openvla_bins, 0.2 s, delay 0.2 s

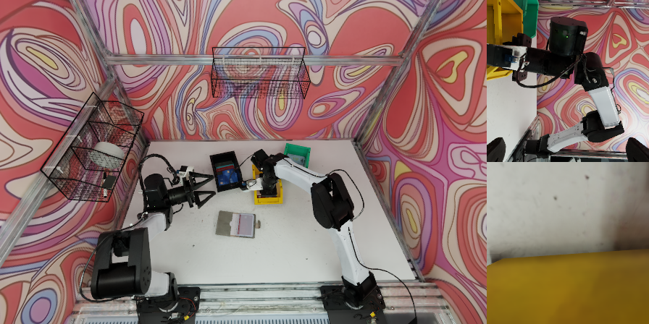R 97 135 1002, -6 52 85, -5 -86 52, 14. L -114 85 795, 94 -24 25, 3 -66 -75, 91. Camera 878, 0 -64 -77

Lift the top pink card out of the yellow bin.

128 126 126 142 128 129 40 128 128 128 128 128 128 255
